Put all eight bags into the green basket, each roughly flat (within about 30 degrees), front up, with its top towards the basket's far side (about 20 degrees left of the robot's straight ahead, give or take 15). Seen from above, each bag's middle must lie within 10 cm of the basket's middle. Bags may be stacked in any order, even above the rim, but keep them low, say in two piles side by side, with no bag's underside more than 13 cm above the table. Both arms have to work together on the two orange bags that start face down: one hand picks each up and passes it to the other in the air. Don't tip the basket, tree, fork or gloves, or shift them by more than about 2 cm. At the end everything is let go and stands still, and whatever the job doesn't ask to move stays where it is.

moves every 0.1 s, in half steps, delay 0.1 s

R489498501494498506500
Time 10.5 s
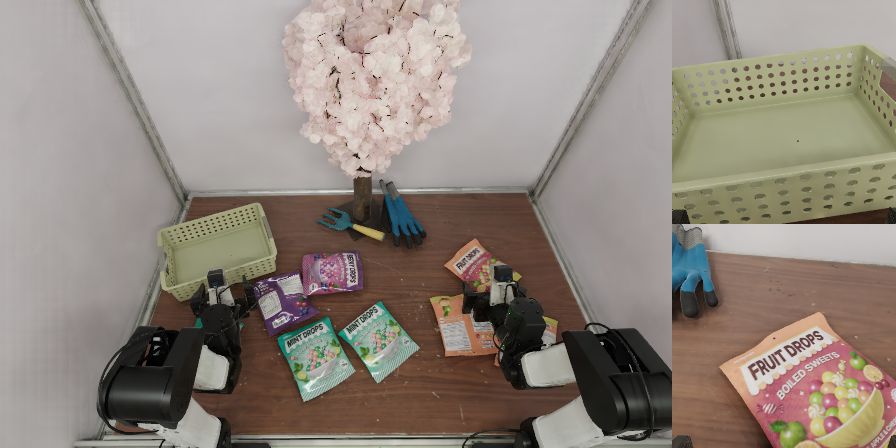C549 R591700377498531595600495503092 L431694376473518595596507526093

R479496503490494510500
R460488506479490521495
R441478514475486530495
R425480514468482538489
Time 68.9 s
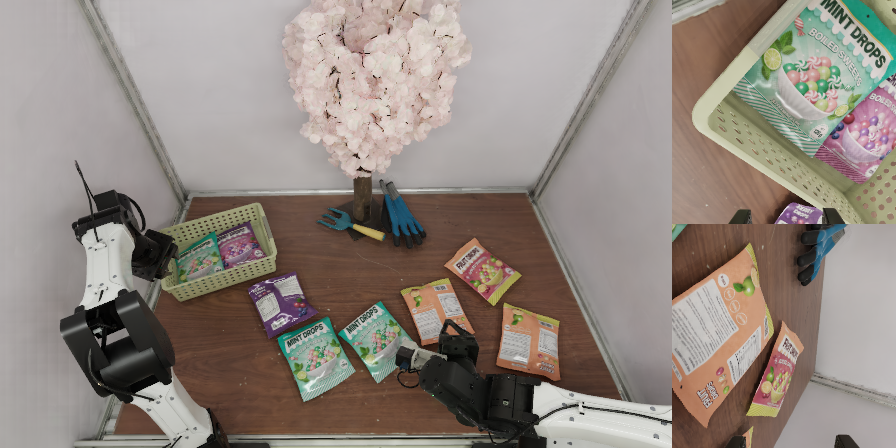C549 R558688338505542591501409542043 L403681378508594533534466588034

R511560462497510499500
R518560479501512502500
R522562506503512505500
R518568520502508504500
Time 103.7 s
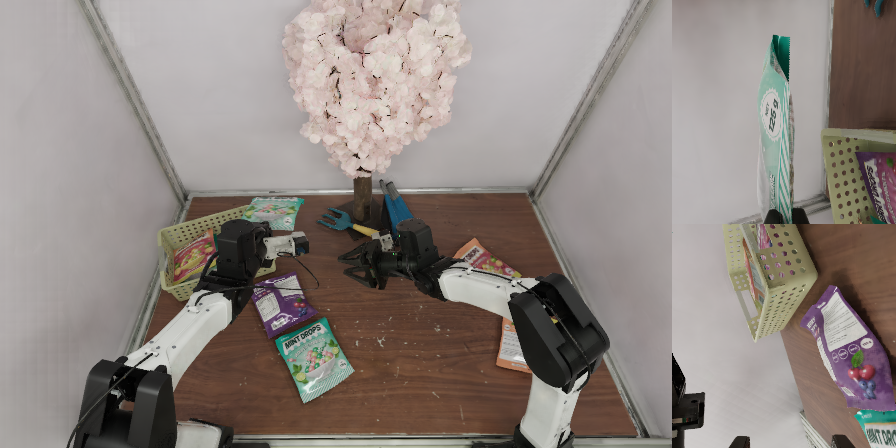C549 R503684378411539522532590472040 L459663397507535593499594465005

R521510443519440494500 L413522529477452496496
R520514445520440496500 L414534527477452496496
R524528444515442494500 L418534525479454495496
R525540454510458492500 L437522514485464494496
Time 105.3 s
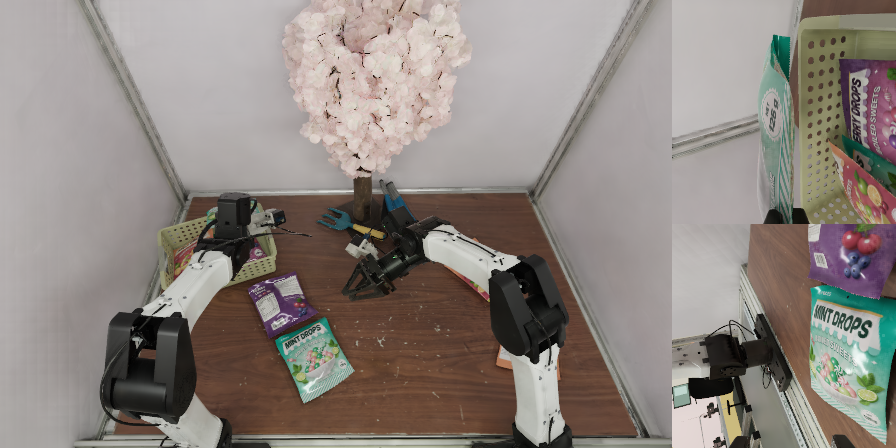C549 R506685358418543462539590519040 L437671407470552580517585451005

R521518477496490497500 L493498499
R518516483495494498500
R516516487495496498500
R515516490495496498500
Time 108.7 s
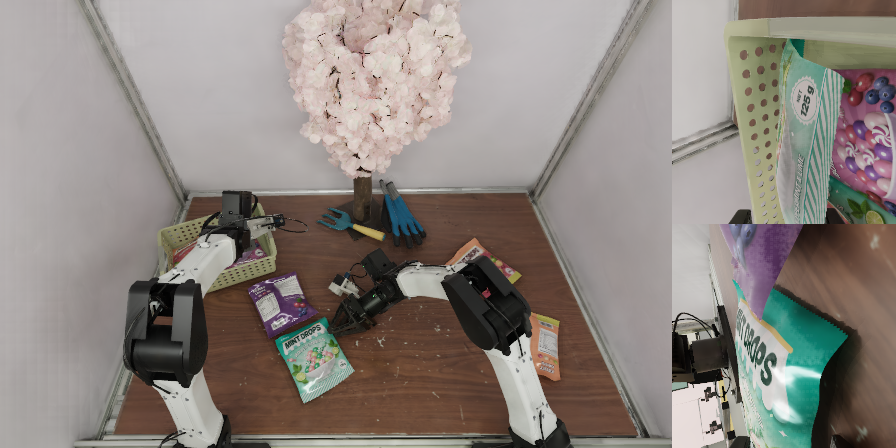C549 R495714349419540456535592519039 L436687412475573564523569431034

R469528481504504486505 L513576429421502473500
R482524487504504486505 L512568430429502475500
R491522491504504486500 L513562429436502478500
R498516492504504486460 L515534423449502482500
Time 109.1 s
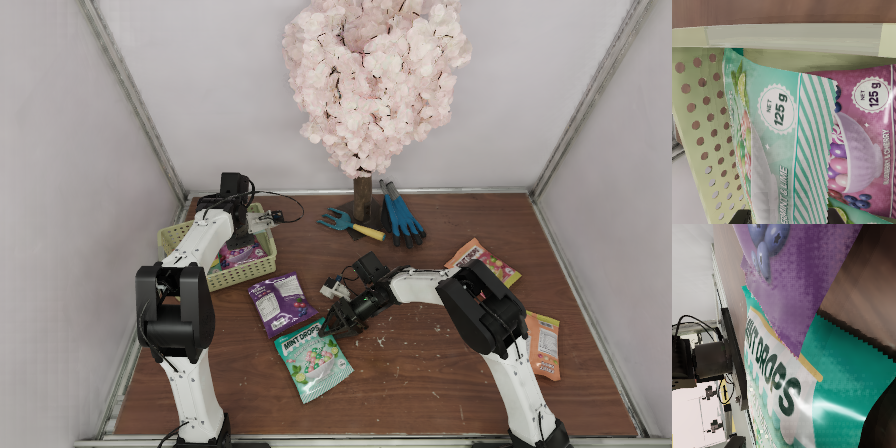C549 R491713348419539456535592518043 L436692410483588544527547416034

R498510492504504486460 L518502421461500487500
R497498490503502489477 L519470419472500490500
R496492493503502489486 L519446423477500492500
R496488493504502491486 L519436426482500492500
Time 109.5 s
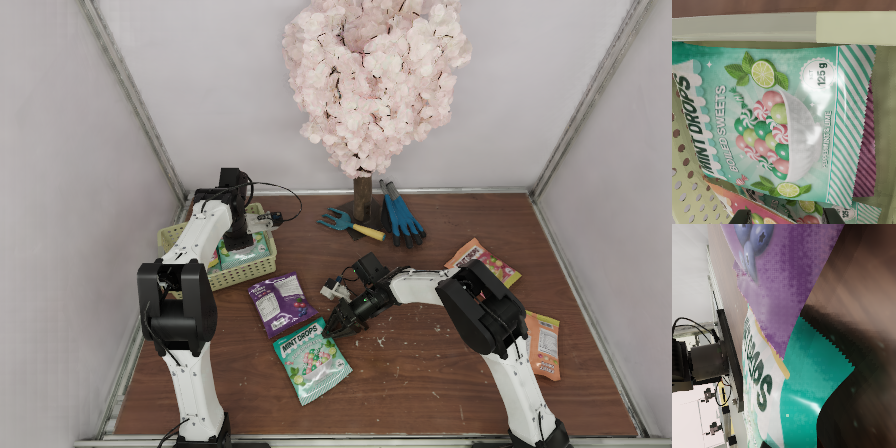C549 R492714348420541457536591518014 L437690405485592535529538412034

R496474493506502490486 L519444435484500493500
R494458494506502490490 L519464439484502493500
R494436494505502493490 L519492444483502494500
R492418498505502497490 L518506449483502494500
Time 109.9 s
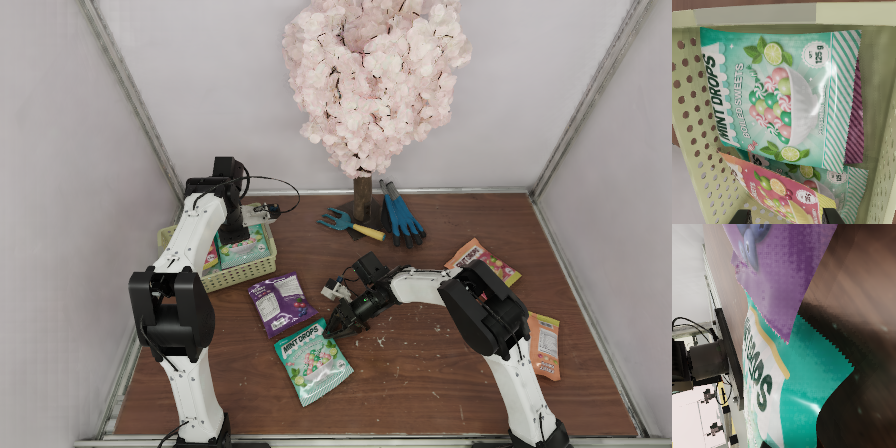C549 R493713346421544456541590517014 L437681402485592535530538412034

R488406502507500501490 L516506455483502494500
R484406504509500504490 L515506457484502493500
R486416503507500505490 L514506458485502494500
R490430499507500505490 L516504462487502493500
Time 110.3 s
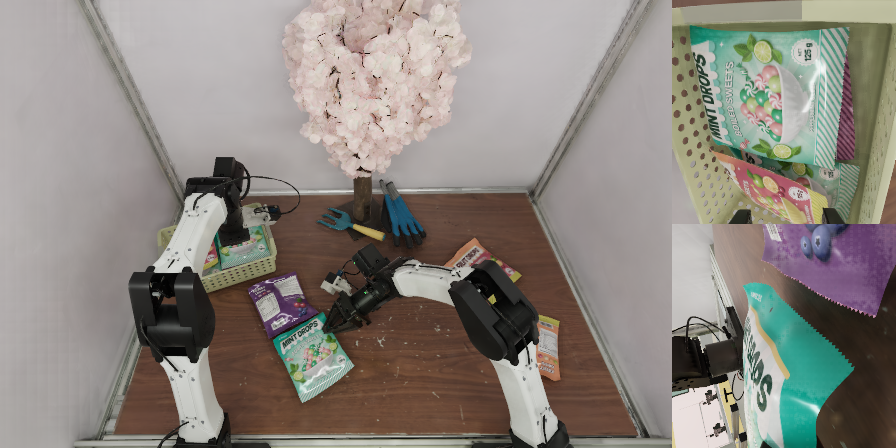C549 R492705347421544457541590516014 L437681401485593534530537412034

R490438499506500503490 L513504465488502495500
R488438500507500505490 L510504472491502496500
R486436503508500507490 L505508479492502498500
R486434503509500509490 L500510488
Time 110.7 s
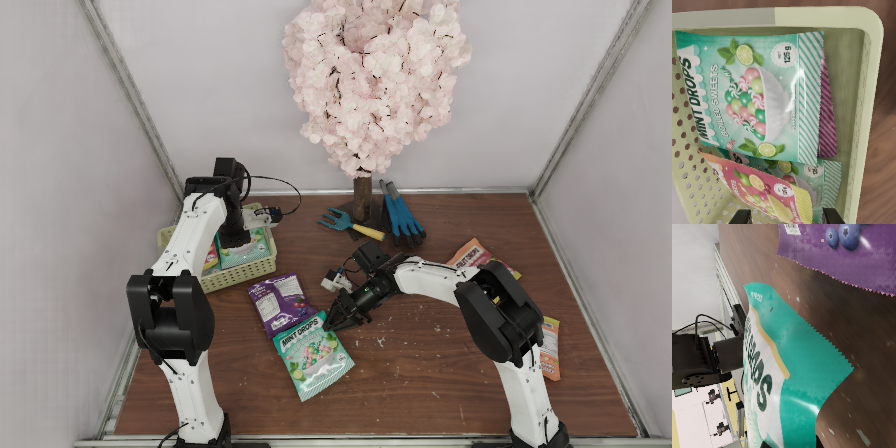C549 R493702346422544456542589515014 L439680397488595530530532410034

R486434503509500509490 L500508496
R488438502509498509490 L498506501
R488442502509498509490 L497504504
R488446502509498509490 L497502504
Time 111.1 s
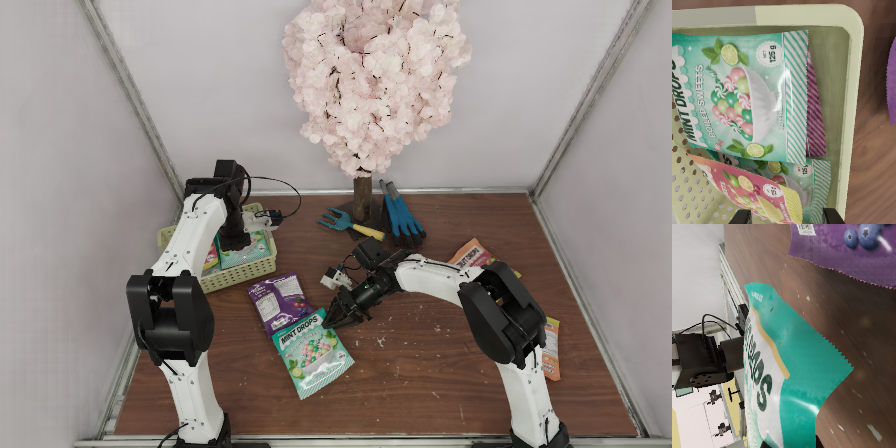C549 R492699347422544456542589515014 L439681396488595528530531410034

R488450500509498509490 L498502505
R487452501511498508490 L498502505
R488452502512498509490 L498502505
R486450503512498509490 L498502505
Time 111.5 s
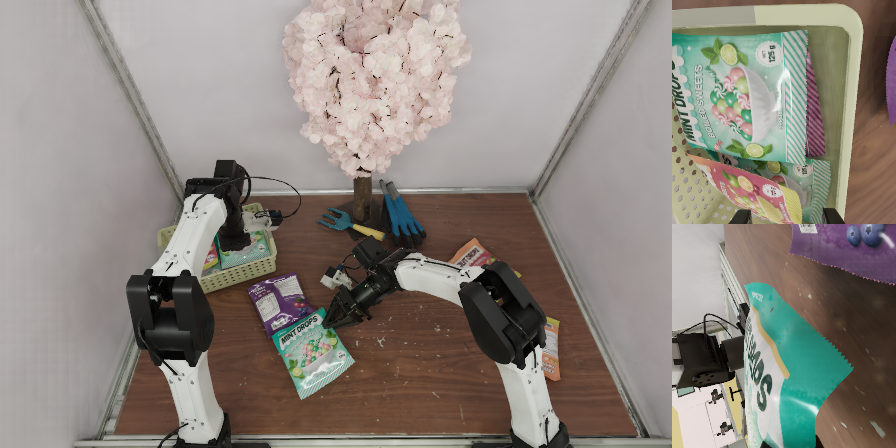C549 R493698347422544456543589514014 L439681396488595528530531410034

R488456502512498509490 L498502505
R490470499508498507490 L498502505
R495492498 L499502503
R497506499
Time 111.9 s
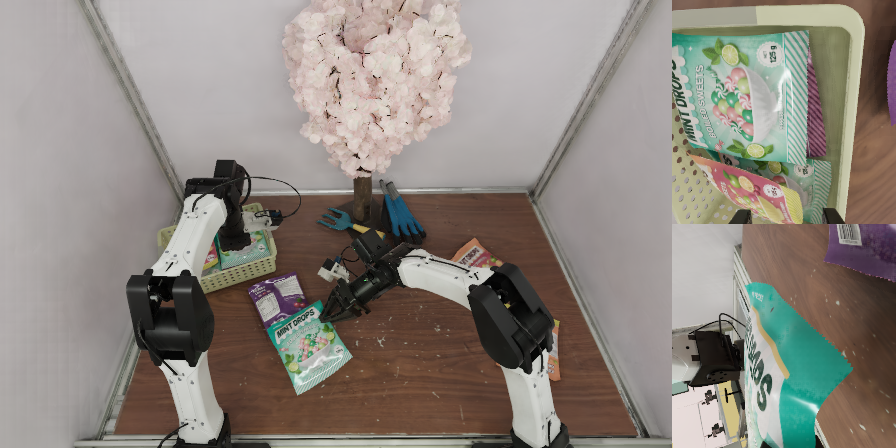C549 R491692347420543458539590519014 L439681396488595529530531410034

R498510501
R498508501
R501508502
R500510500
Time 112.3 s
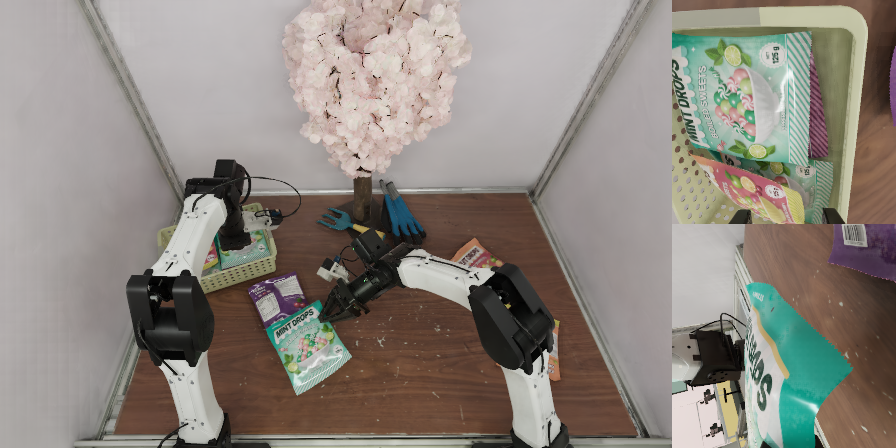C549 R491692347420543458538590520014 L439681396488595529530531410034

R500510500
R500510500
R502510499
R502510499
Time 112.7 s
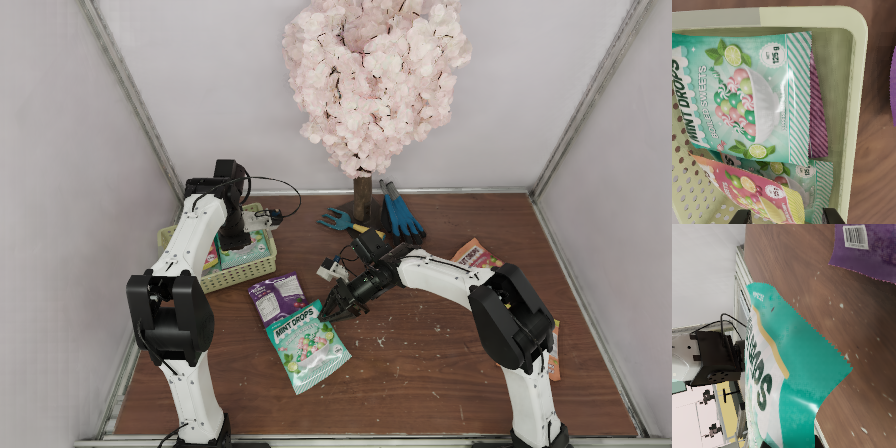C549 R491691347420543458538590520014 L439681396488595529530531410034

R508508510495510496490
R513506520493518495490
R527504540491532491490
R535494560490544490490
R543476582494554489490 L510502492505504497500
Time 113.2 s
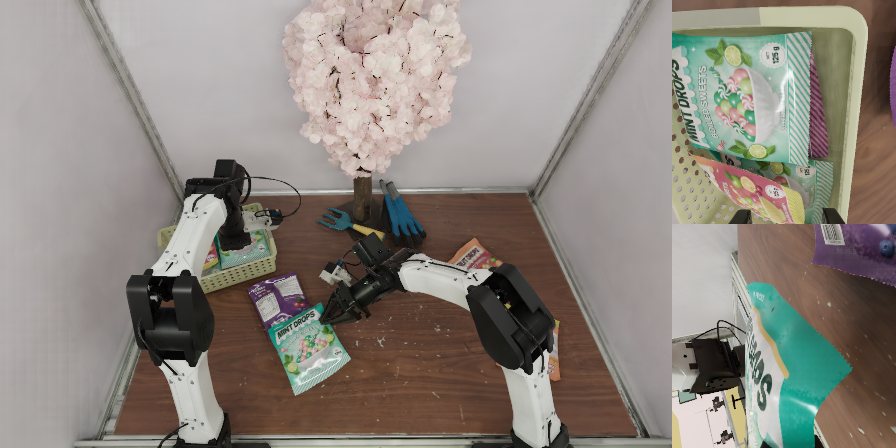C549 R492695348419544461543590512014 L439681396488595529530531410034

R544462592498560492490 L520504487511508496500
R541458591498560492490 L538498474525518491505
R540464590495560491490 L559472474542526486505
R540470590495560491490 L574456477556532481509
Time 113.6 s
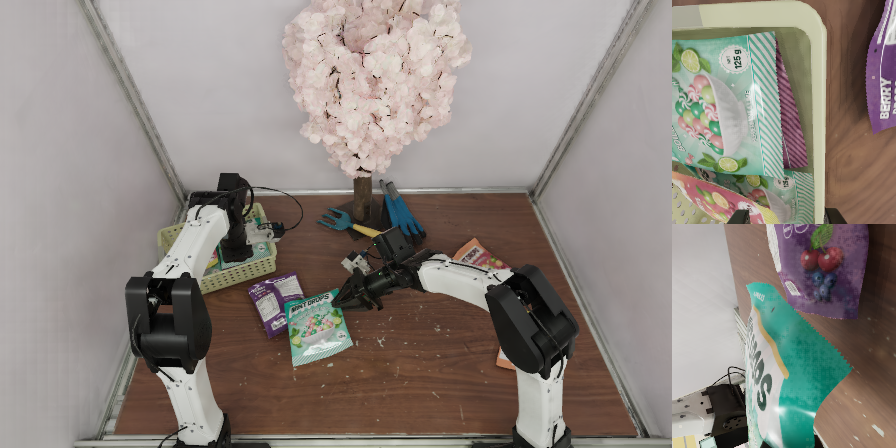C549 R498694358414547480549587495014 L441688391490595528527530408037

R543474591494562489490 L581450490563536477507
R547474590496564489490 L582456496563536477510
R548470592496564489490 L580462497560536476507
R549468594499564489490 L582462496560538476510
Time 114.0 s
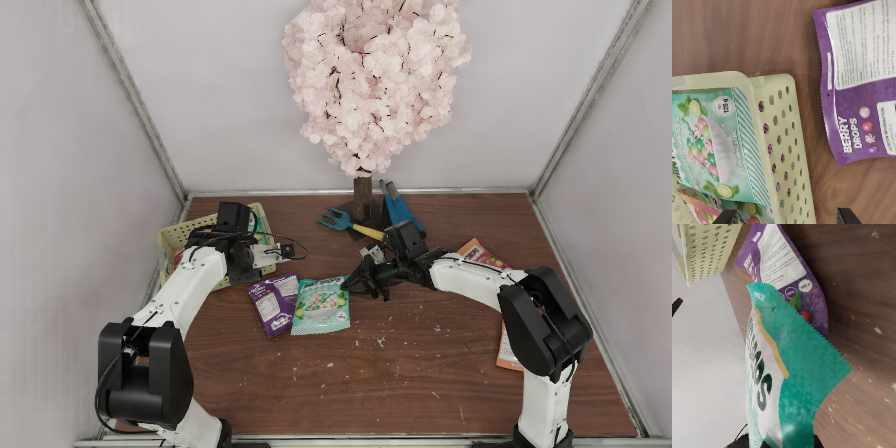C549 R504693370415553502551582473014 L452688382505586551515550414050

R552466595499564489490 L584456495560538476507
R552466595499564489490 L586452494563538477510
R552462595499564489490 L586448491563538477507
R544454583505552493490 L585448488563538474506
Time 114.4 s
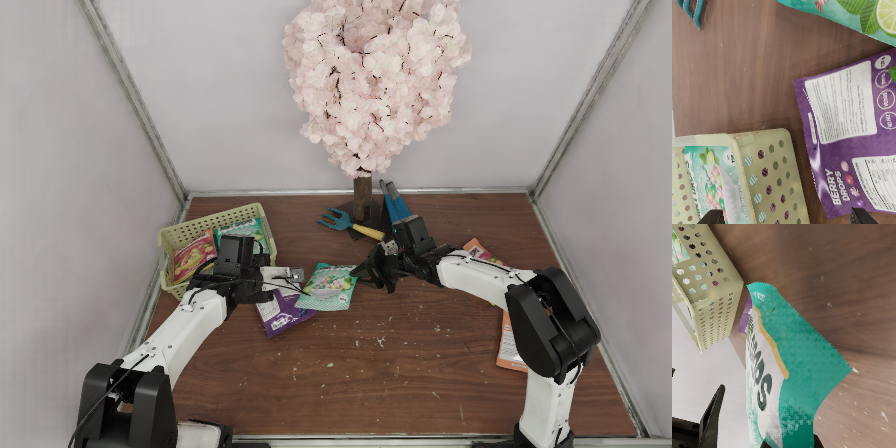C549 R510694379421559517548576457014 L461689376520574564507564423061

R536450569507542496490 L584444486563538474500
R527456549510530497490 L580442488562536475500
R520460537511520499490 L575438491558532477500
R517458532512514500490 L565436494552528478500
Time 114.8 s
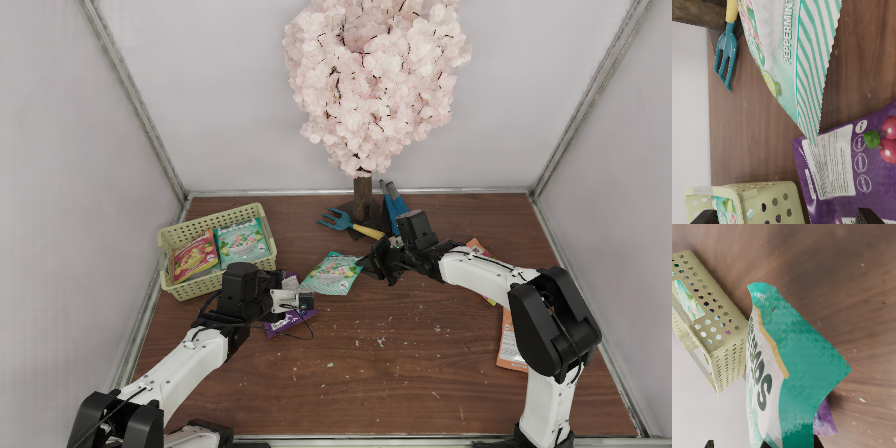C549 R513694385427563528543573447014 L472690370539556573501579439065

R514456529513512502490 L555436497547524481500
R514454529514512501490 L546438497540520482500
R514454529514510501490 L539442497537518484500
R510456526514508501490 L535446497532516487500
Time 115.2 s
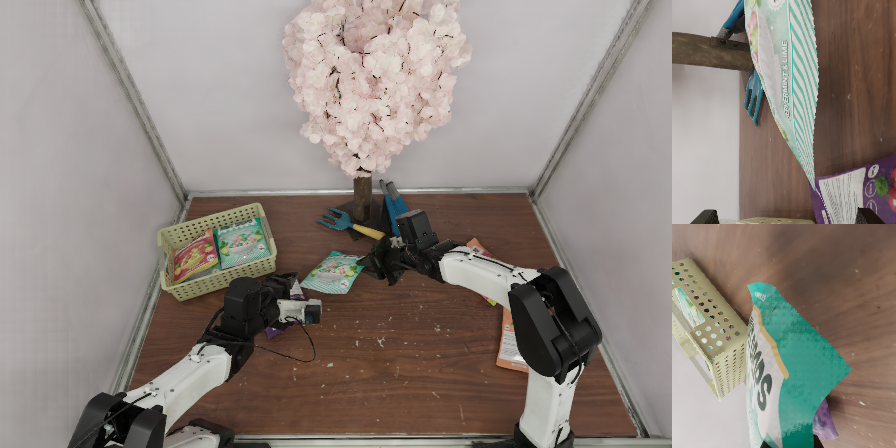C549 R514693386428563530542573447014 L478689368548543576501587450065

R506464519511506503490 L531452494530514488500
R503482510505504502490 L531454494527514487500
L528460494524512489500
R498506501 L527462494522512490500
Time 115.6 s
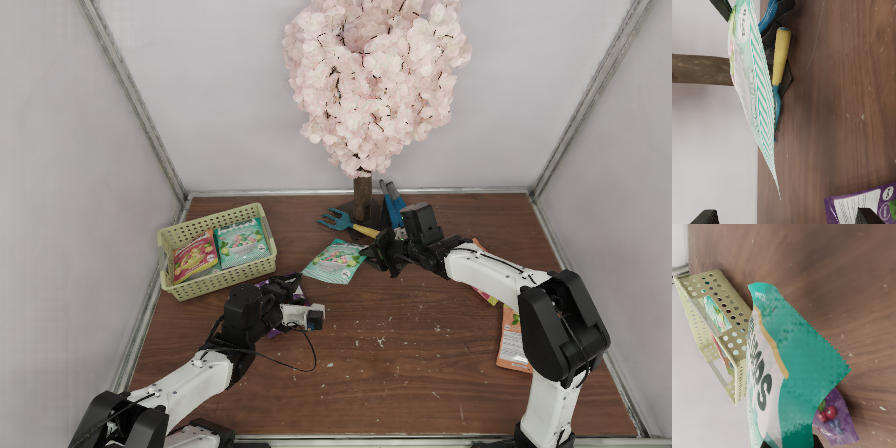C549 R515687389429561535540576449014 L481687367553535577501591458065

R497506499 L521466497518510492500
R497506499 L517470498514508492500
R497506499 L513472499512506493500
R499508498 L513474499511506494500
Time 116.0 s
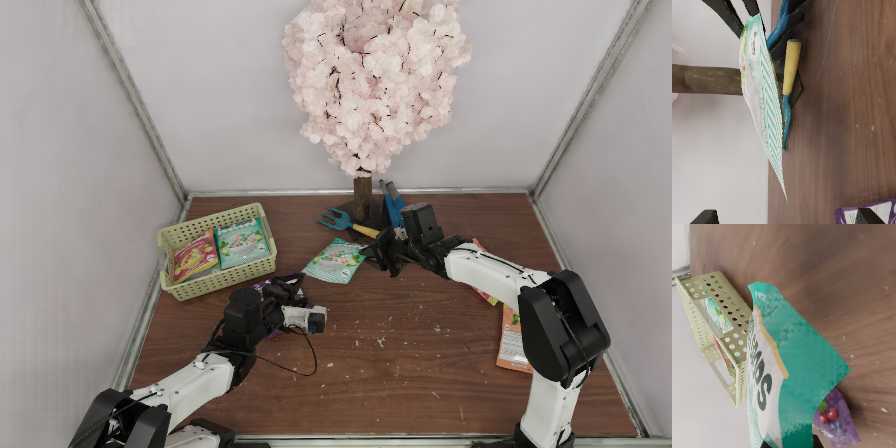C549 R515687389429560536539577449014 L482685367555531577502592461065

R498508496 L511476499509506495500
R498508496 L511478499509506495500
R500510496 L509482500507504496500
R501508497 L506484499505502497500
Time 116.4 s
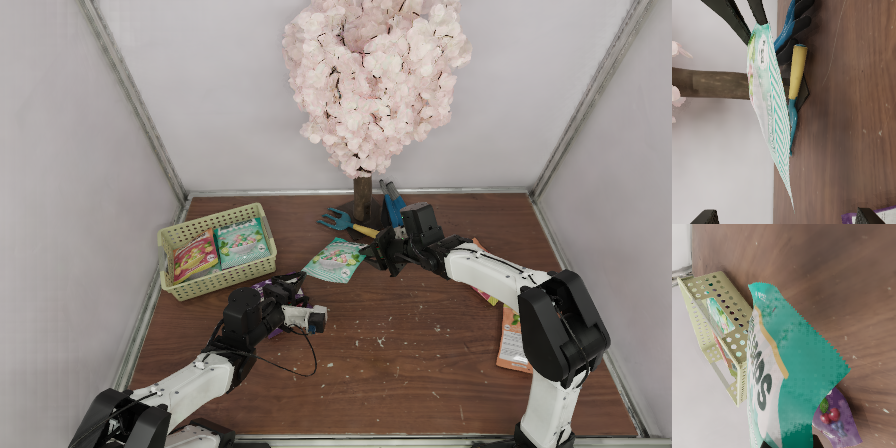C549 R515687389429560536539577450014 L483684367557529577502593464065

R501510497 L504492500
R501510497 L500494500
R501510497 L498496501
R501508497
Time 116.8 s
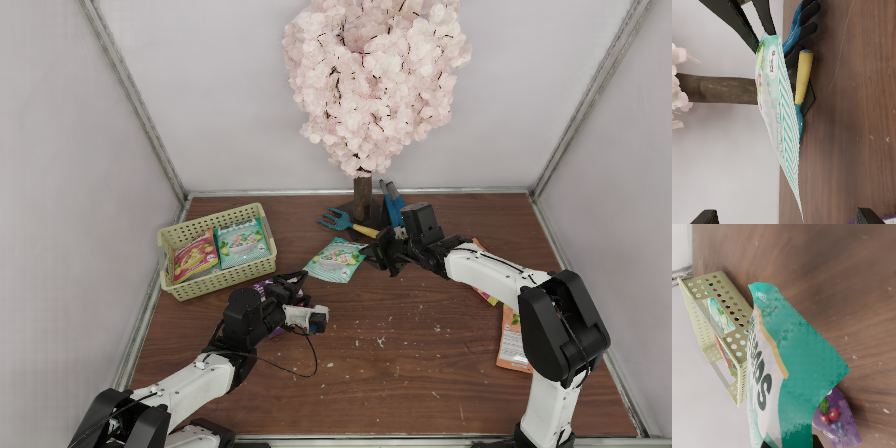C549 R515687389429560536539577450014 L484683366558527577503594465065

R501508497
R501508497
R501508497
R499508498
R499506498
R500504500
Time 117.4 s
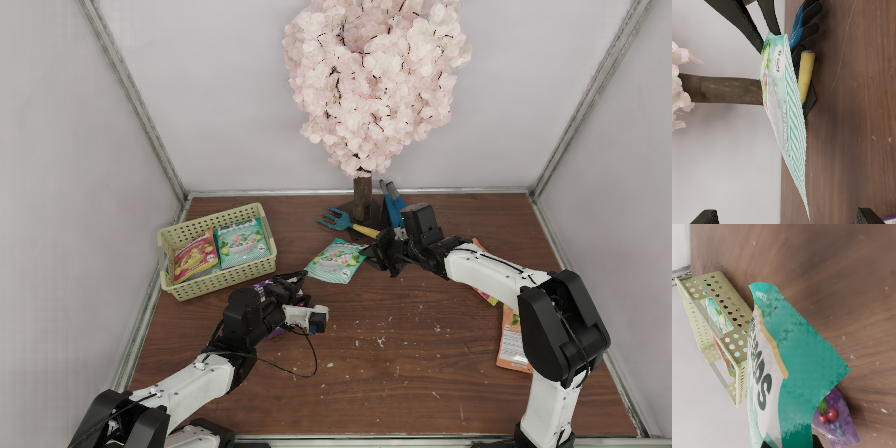C549 R515688389429560536539577449014 L484683366558527577503594465065

R500504500
L507506508500498496500
L518510515498498492500
L531518531498498488494
L541522541496496484494
L543508554501494486493
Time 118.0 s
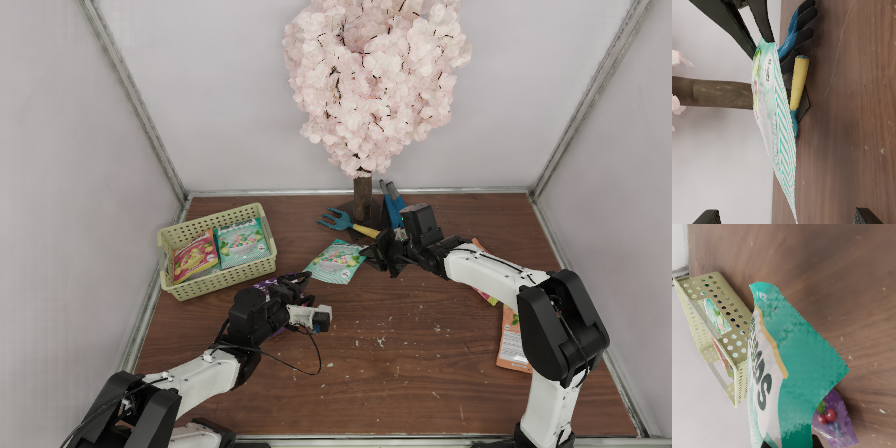C549 R515688389429561536539576449014 L487687368559529576505592462062

L544486563508494486500
L536474562512494489500
L530478554510494492500
L518486536507496496500
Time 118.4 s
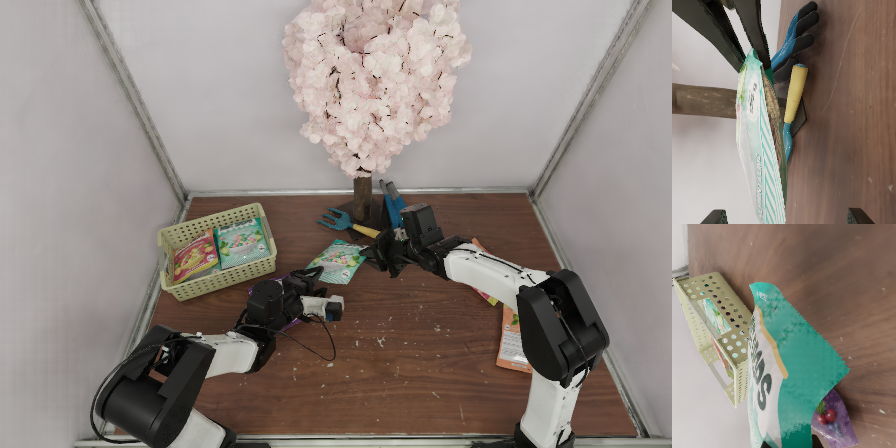C549 R515688389429561536539576449014 L493689375559527576509592461057

L510490522505496497500
L505494513504496498460
L503496510502496499460
L503498510502498499462
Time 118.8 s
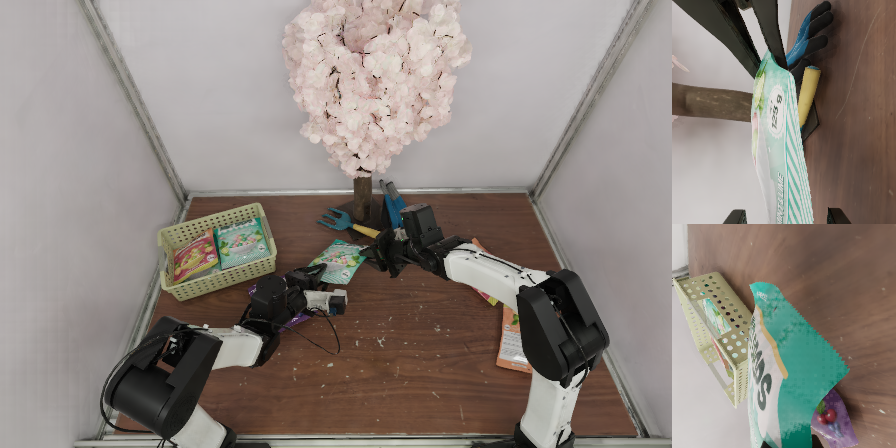C549 R515688389429560536539577449014 L494688378559524577510592463028

L505498509502498499482
R501502497501498497488 L505494509504498498491
R501502497501498497488 L502496508502498499491
R499502498501498497488 L501496506502498499491
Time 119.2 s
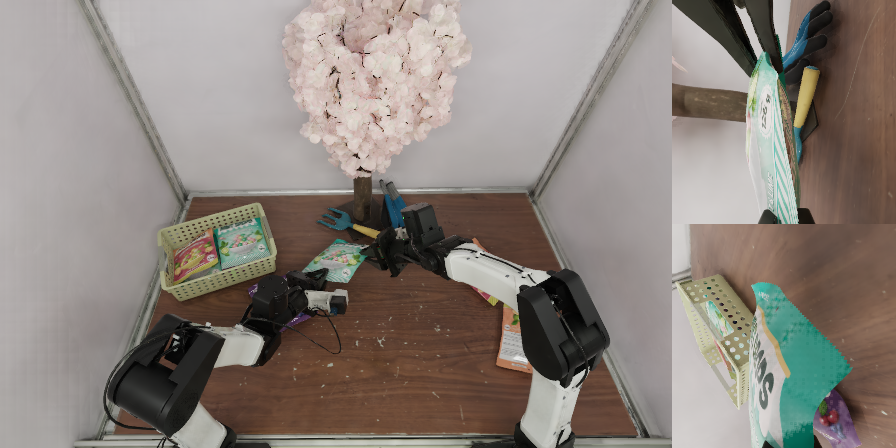C549 R516688390429560536538577448013 L495689378559524577510592463010

L500494504
L499494503
R498500496 L499494503
L499496503
R498500496 L499494503
R498502496 L499496503
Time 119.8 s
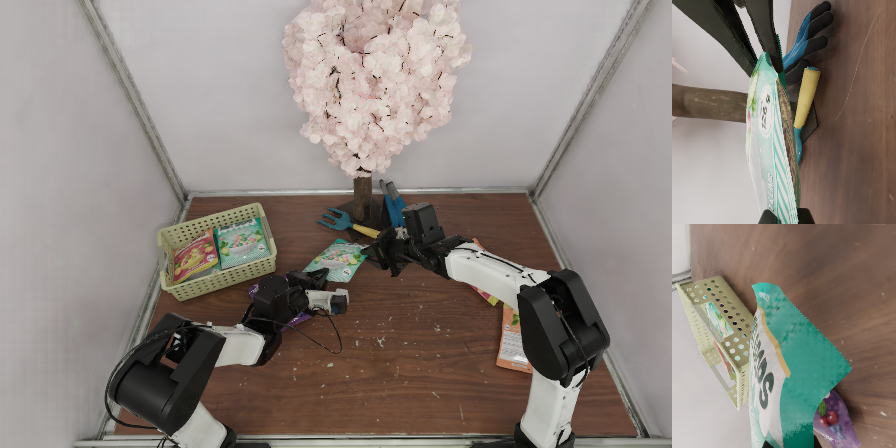C549 R516688390429560536539577449013 L495688378559524577511592463010

R502500495500498500528 L499496503
R505498493500498500528
R526480481499498498522 L487484498501496502491
R550464475 L475474491499494503491
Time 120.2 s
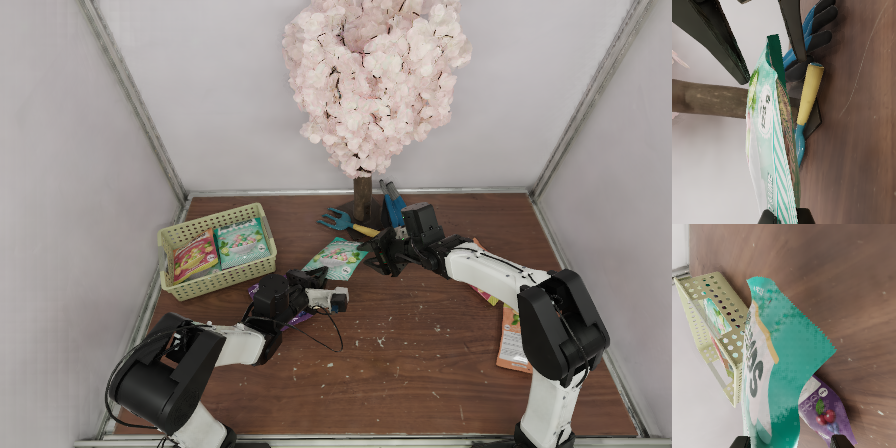C549 R516688389429561535541576451039 L495688379557524578511592464010

R554456475 L474472489499494503491
R559456474500502496500 L458454486500490504491
R560470476500500488500 L443450483498486508491
R560488472498498480500 L429448482493482513491
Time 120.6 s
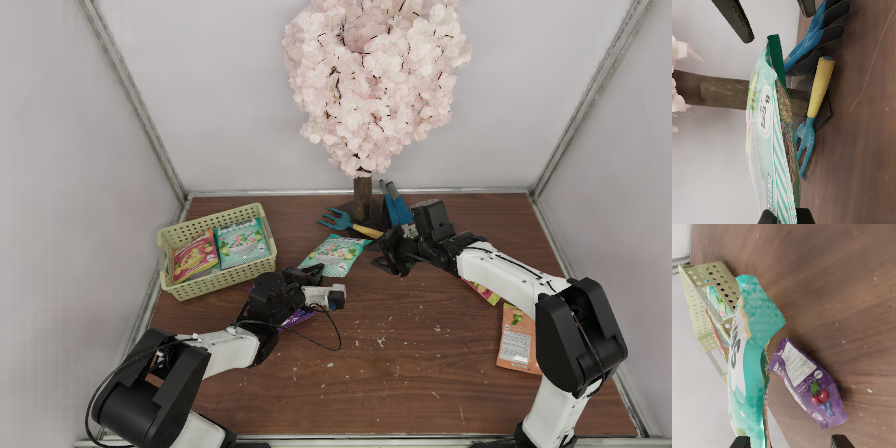C549 R521682385429562534545576453039 L490682378553525581512593464010

R549492477498500483500 L444462485495486512491
R548488483500498479500 L445468487493486513491
R549484489503498476500 L439476485490486515491
R552484492505498472500 L427468483488482516491
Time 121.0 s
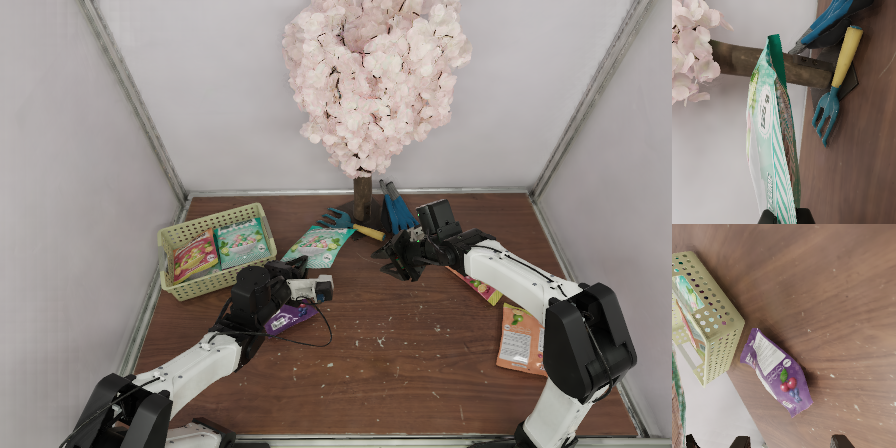C549 R525684381433569528554571455039 L483673377546526585513593465010

R549486494505500477500 L439466485493486513491
R555492488504498470500 L440464487494486515491
R563492486506496465500 L435472486491484516491
R559488491507498467500 L439478485490486515491
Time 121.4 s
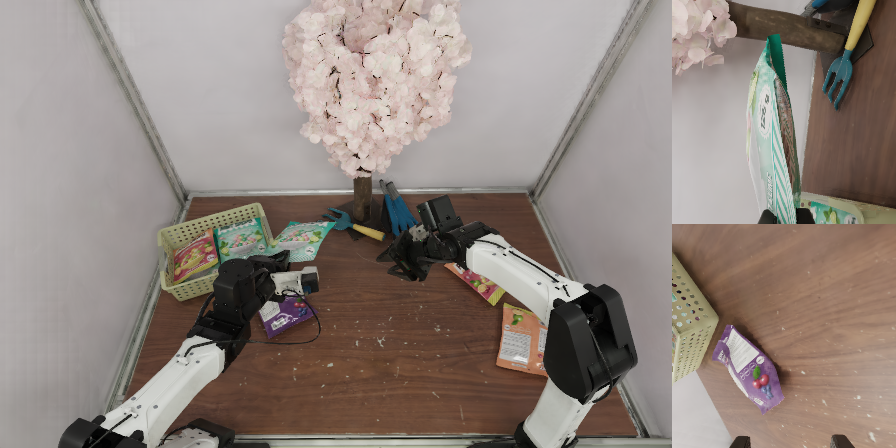C549 R528684379440576525565564460039 L473666376536530588512593464010

R565492485507494462500 L436472487492484514491
R571496479507492455500 L437474489494484515491
R576496476509490450500 L430478493493482516491
R579496477509488445500 L426476495493482516491
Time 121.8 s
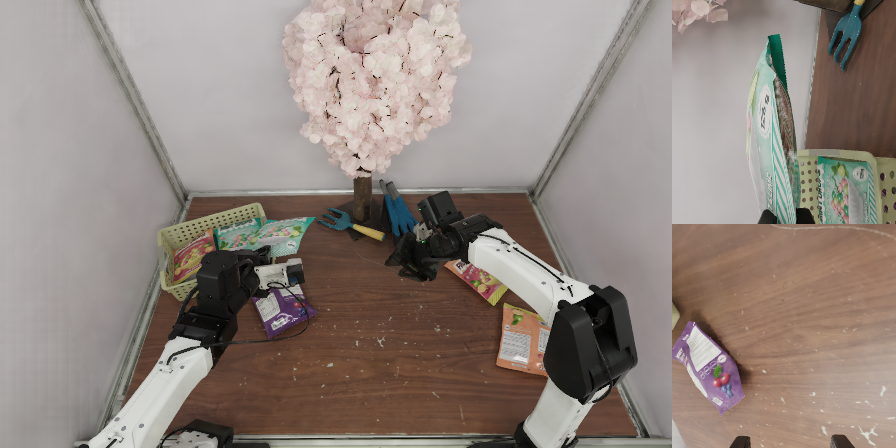C549 R534684376452585523579553468039 L463661376525534590511592462010

R581496476508486443500 L424478499493480516491
R578494475508486443500 L425482500495480516491
R576498476508484443500 L424490503495480516491
R576500476507486442500 L424498507494480517491
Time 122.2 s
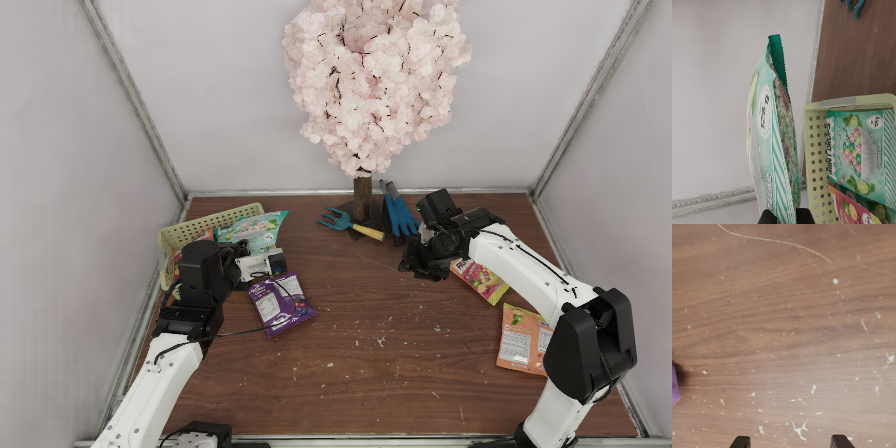C549 R543685373474594522593530481039 L449657377510538592510591461010

R576498481508486441500 L424504515494480517491
R575496486510486440500 L426510520493480516491
R575496491510486440500 L428514523494482515491
R577496494510486440500 L429516525495482516491
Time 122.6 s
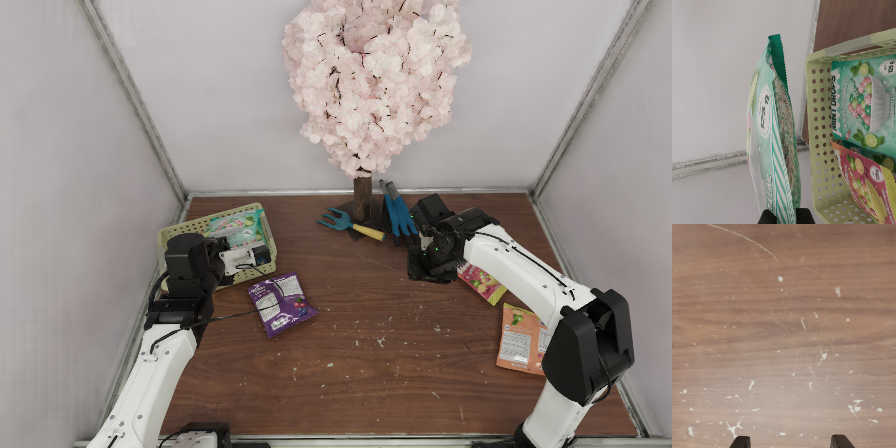C549 R550686370496597523600506495039 L437659381496543590510590458010

R574496498510486440500 L431516529497482515491
R573498501510486440500 L433512532501482515491
R572500502510486440505 L435506536504482516491
R573504503509486438505 L434504538506482515491
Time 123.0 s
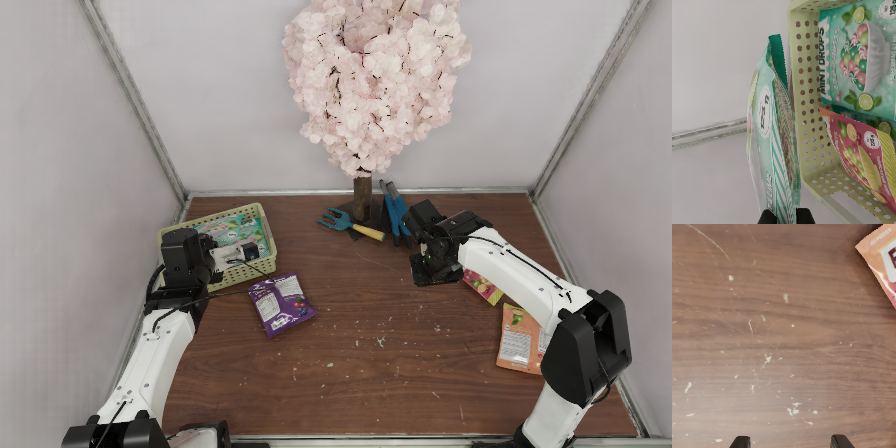C549 R556685370513595528599485506040 L428666384485547587510588453010

R574510502508488436500 L435504540507482517491
R574514502507488434500 L434504541507482517491
R574512505507486434500 L439502538507484517491
R569510510509486433500 L442498536508486514491
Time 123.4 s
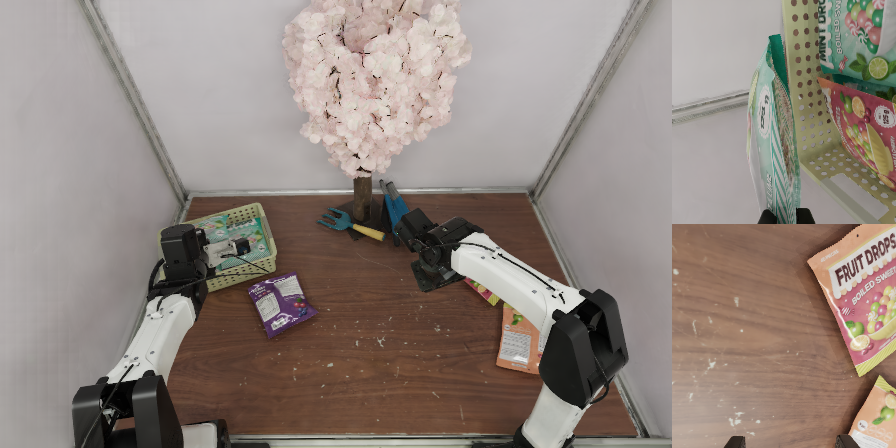C549 R562686370533588534590460517044 L419671390474548583509587452010

R566506516512486434500 L457488526509490511491
R562502518513484436500 L473482517509494509491
R562500521515484437500 L485478510508498507491
R560496522516484438500 L490478508508500507491
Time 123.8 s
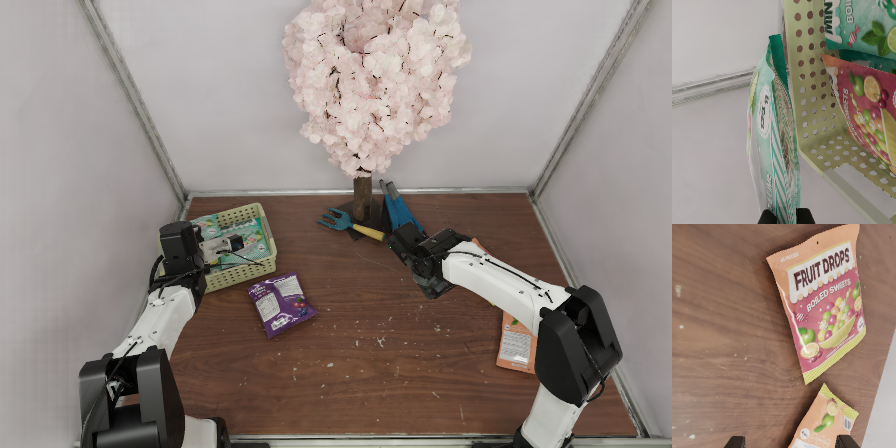C549 R569688372552574542571435527044 L414673393467547582509588453010

R546492518515490453500 L492480507506502506491
R542490518515492457500 L494484506505502504491
R537488518516494462500 L495486503505502504491
R539492513515494460500 L495488503
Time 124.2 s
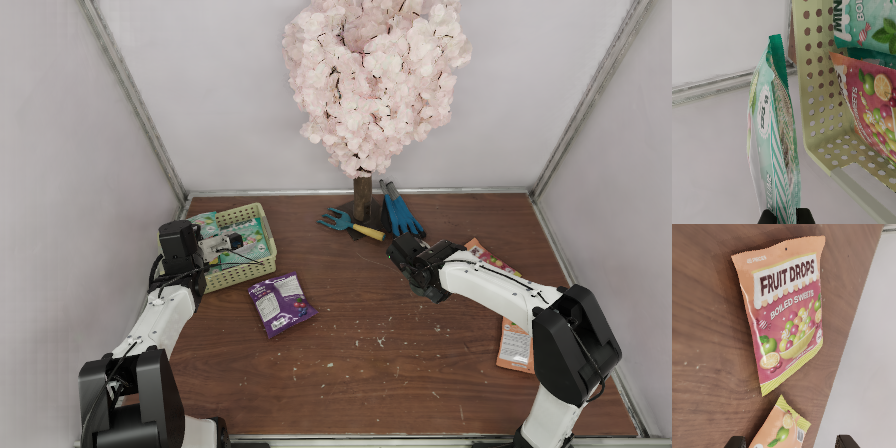C549 R573688374560564548556423531044 L413672393467546583508589454010

R535492510514496467500 L496492502
R534490511514496467500 L498496501
R534488511514496467500
R533486509515496469500
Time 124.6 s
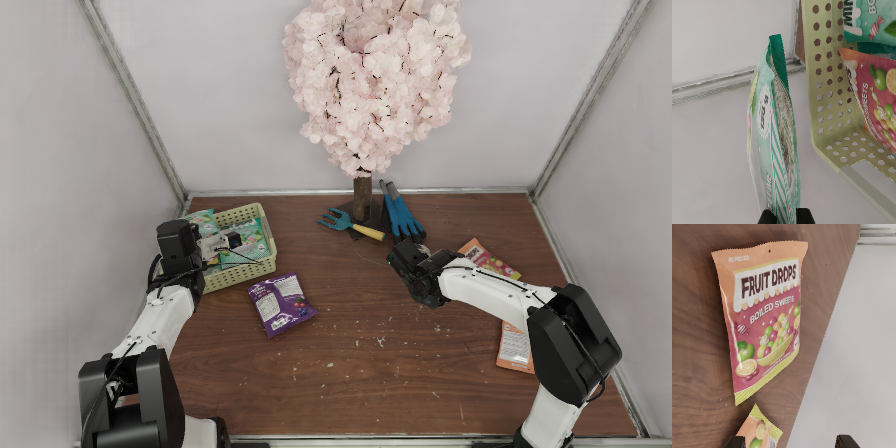C549 R575689376565555553543416534044 L412671394466544583506589456010

R531486506514500476500
R527482503515504482500
R523478501515506490500
R524480498513508491500
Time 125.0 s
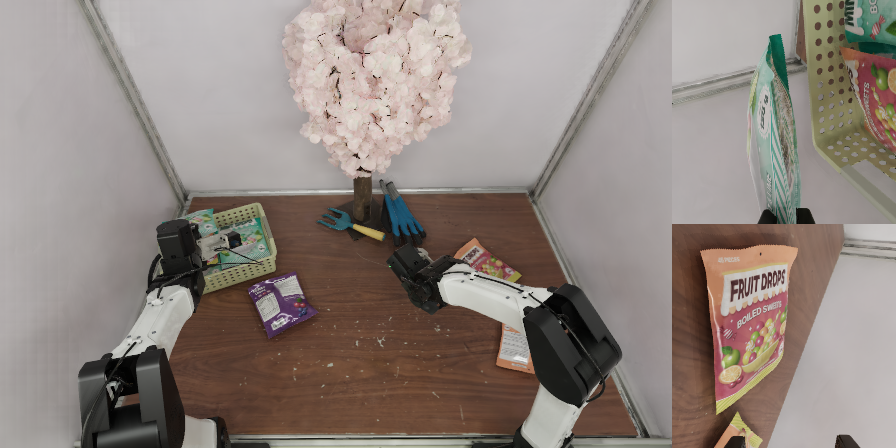C549 R576690378567549557534413535044 L412671394466544583506589456010

R525484495512508493500
R526484493512508493500
R524486494511508494500
R516484496510506497500
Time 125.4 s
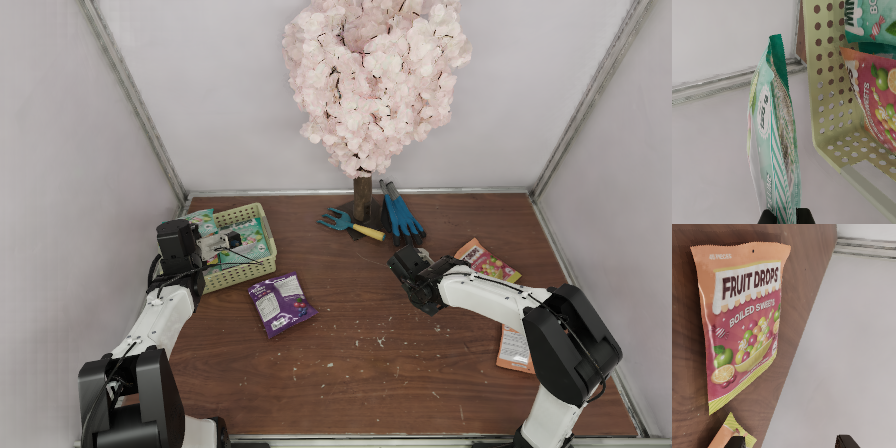C549 R577689377568546557531411534044 L412671394466544583506589456010

R509486500510506501500
R506492499505504502500
hold
hold
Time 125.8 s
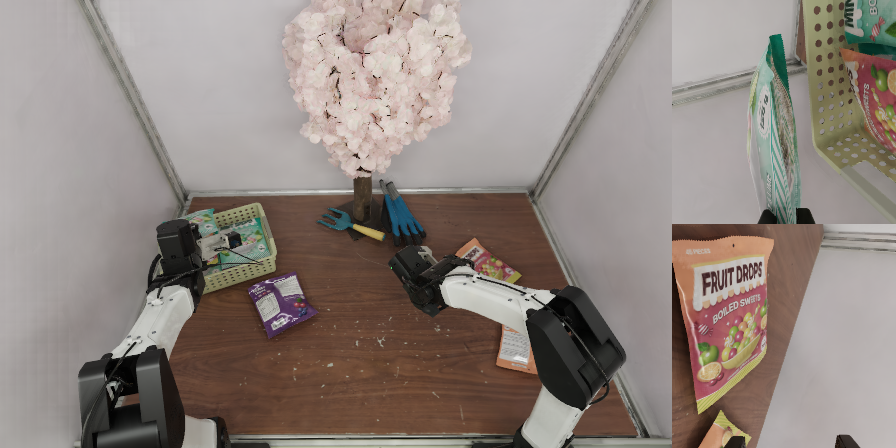C549 R578687377570542558531409529044 L412671394466544583506589456010

hold
hold
hold
hold
hold
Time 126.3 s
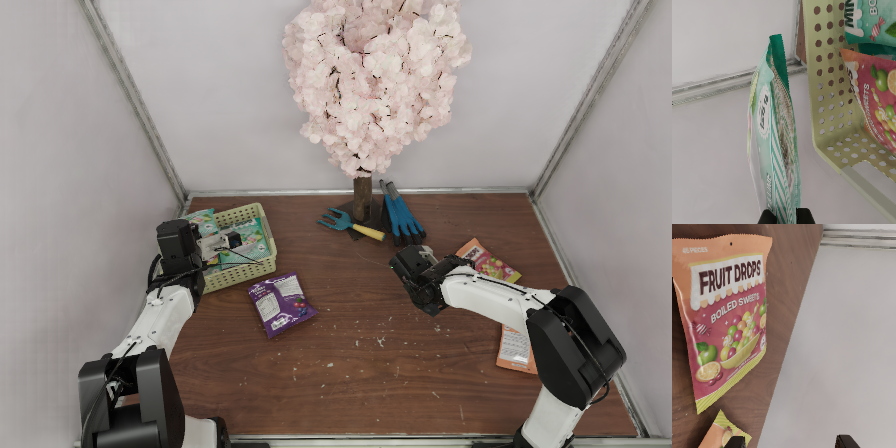C549 R579687377570542558532409528044 L412671394466544583506589456010

L500514500
L500526500
L498550501
L497572504497502499491
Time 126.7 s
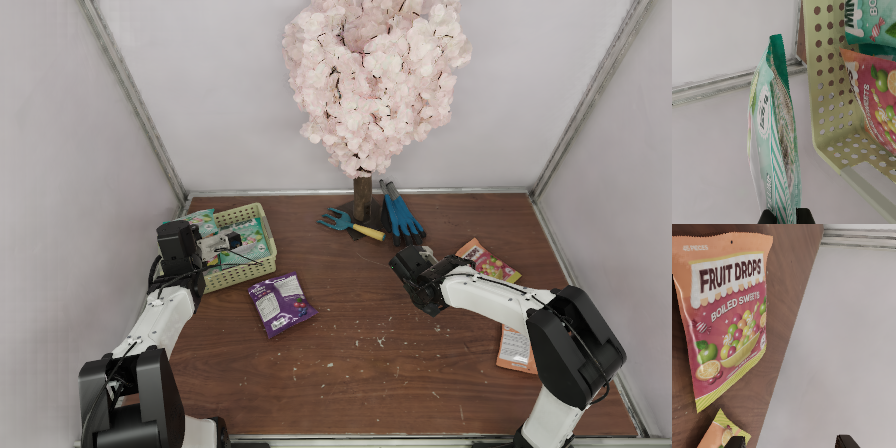C549 R579687377570542557531409529044 L412672394466543584506590457010

L497584506
L496582509
L499562510
L499542510
